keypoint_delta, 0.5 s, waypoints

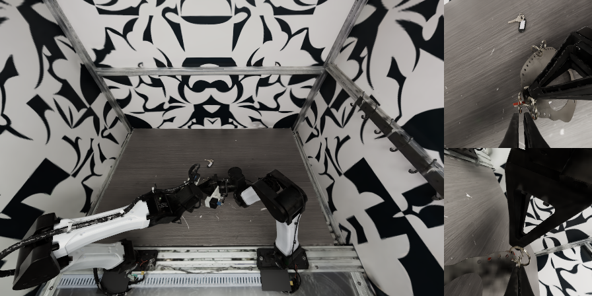R -100 683 312, -100 9 -4, -10 -90 42, 2. L -135 671 285, 8 75 66, 90 23 -37, 8. Camera 802, 1 78 63, 100 -1 0

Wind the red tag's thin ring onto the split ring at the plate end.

R501500499499495503500503499 L500504503506502497498500500
